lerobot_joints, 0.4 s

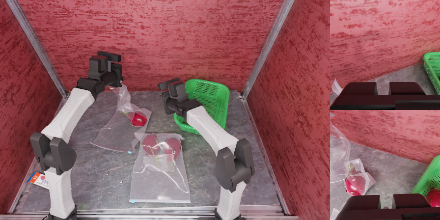R joints 26 107 95 -25 0 0, 466 -80 192, 72 35 -60, 44 -90 0, 0. L joints -15 119 123 -28 3 1, 566 138 282, 86 -30 -40, -33 -94 1, 0. Camera -119 -61 886, 64 -1 -77, 0 -100 1
{"right_j1.pos": 25.9, "right_j2.pos": 106.6, "right_j3.pos": 95.3, "right_j4.pos": -25.2, "right_j5.pos": -0.1, "right_j6.pos": -0.3, "right_grip.pos": 0, "left_j1.pos": -15.3, "left_j2.pos": 118.6, "left_j3.pos": 123.0, "left_j4.pos": -28.5, "left_j5.pos": 3.4, "left_j6.pos": 1.2, "left_grip.pos": 0}

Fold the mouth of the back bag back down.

{"right_j1.pos": 25.9, "right_j2.pos": 106.6, "right_j3.pos": 95.3, "right_j4.pos": -25.2, "right_j5.pos": -0.1, "right_j6.pos": -0.3, "right_grip.pos": 0, "left_j1.pos": -14.3, "left_j2.pos": 107.8, "left_j3.pos": 112.8, "left_j4.pos": -33.4, "left_j5.pos": 4.3, "left_j6.pos": 2.4, "left_grip.pos": 0}
